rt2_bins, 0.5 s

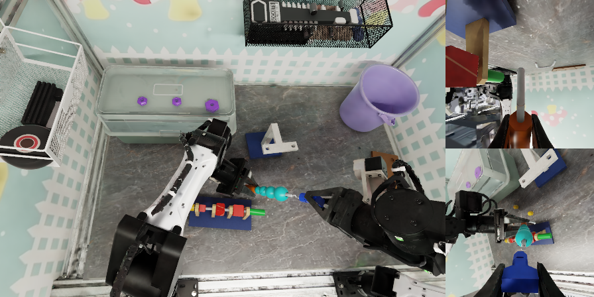R 201 -45 313, 51 42 -75, -29 -74 -61, 33. L 265 51 146, -31 -75 -58, 90 -43 8, 18. Camera 127 179 750, 40 -8 -91, -4 -100 7

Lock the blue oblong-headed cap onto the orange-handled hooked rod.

0 128 128 127 128 128 127 255 128 128 128 128 128 128 255
